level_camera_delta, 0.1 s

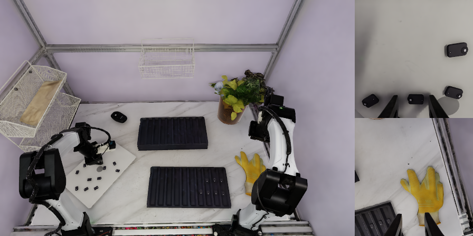R 347 692 459, 8 96 28, 96 0 -29, 27. L -385 875 443, 15 99 7, 38 1 -92, 33. Camera 905, 0 77 63, 100 0 0

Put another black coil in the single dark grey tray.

R500500500500500500499 L500498500501500500475
